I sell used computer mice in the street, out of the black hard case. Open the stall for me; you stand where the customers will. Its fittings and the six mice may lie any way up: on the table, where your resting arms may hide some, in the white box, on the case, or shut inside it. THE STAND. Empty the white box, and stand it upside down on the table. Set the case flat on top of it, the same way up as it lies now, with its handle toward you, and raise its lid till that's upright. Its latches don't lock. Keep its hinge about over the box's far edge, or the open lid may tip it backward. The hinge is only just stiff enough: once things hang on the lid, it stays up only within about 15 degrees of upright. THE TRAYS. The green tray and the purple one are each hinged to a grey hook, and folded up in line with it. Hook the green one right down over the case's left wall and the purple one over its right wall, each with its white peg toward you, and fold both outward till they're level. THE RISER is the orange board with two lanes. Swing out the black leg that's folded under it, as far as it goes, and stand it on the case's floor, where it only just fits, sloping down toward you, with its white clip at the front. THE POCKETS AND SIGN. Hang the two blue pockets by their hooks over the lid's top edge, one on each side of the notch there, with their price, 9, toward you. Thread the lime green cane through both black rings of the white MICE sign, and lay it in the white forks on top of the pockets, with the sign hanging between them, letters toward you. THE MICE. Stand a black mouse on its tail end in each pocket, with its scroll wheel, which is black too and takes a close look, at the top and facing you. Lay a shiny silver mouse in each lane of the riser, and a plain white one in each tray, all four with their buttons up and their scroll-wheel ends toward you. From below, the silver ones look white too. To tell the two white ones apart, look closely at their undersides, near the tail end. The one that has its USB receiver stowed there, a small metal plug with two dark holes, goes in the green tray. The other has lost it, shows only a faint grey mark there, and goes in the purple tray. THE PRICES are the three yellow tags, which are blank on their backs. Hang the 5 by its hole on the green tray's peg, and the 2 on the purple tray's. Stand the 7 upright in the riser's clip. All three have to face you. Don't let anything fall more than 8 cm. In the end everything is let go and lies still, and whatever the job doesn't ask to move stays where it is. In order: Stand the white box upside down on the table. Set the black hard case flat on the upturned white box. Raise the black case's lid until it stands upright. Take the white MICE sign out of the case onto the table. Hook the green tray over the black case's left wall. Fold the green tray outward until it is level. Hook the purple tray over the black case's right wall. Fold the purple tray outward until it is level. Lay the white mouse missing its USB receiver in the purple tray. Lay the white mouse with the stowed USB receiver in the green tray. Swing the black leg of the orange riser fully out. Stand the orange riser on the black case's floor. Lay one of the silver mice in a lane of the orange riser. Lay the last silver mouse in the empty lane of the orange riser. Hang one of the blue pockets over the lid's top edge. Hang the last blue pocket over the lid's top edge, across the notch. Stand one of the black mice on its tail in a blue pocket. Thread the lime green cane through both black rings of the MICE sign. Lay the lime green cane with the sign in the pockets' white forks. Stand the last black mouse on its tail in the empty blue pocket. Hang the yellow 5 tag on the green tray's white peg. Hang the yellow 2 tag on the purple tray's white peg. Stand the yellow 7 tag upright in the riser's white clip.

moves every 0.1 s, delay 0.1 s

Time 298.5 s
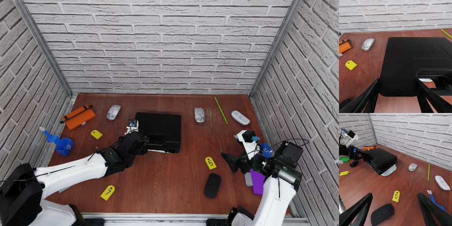C551 R562661339443539572579501561091 L467684364505558581600501493072

L496474505479500501490
L496475507478499501490
L496476508478499501490
L496477508478499501490
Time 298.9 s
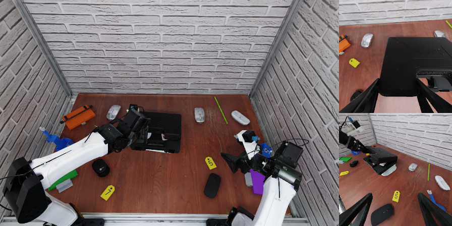C551 R562661339443539572579501561091 L467675368504575566600501492072

L495479508478499501490
L495480509478499501490
L495481510478499501490
L495482510478499501490
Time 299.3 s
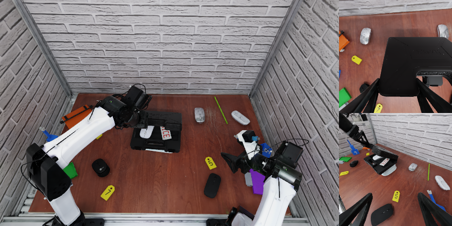C551 R562661339443539572579501561091 L467668374503588548600500493072

L494489503484499501490
L494495495490499501490
L493498488495499500490
L493498489496499500490
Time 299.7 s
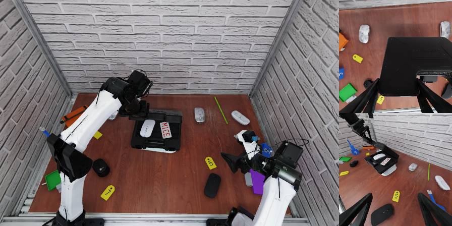C551 R562661339443539572579501561091 L468665379503593537600500493072

L494498489496499500490
L494498489496499500490
L494498489496499500490
L494498489496499500490
L495498490497499500490
L495498490497499500490
L496498492
